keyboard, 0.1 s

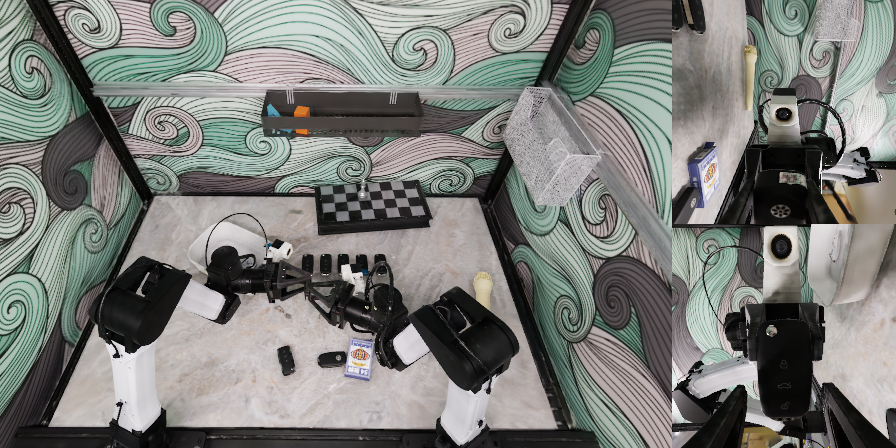R -49 734 417, -91 2 41, 2 100 -2, 51. L -66 736 450, 100 0 -1, 0 -100 1, 33. Camera 887, 0 76 65, 100 0 0

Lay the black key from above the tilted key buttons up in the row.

L> x33
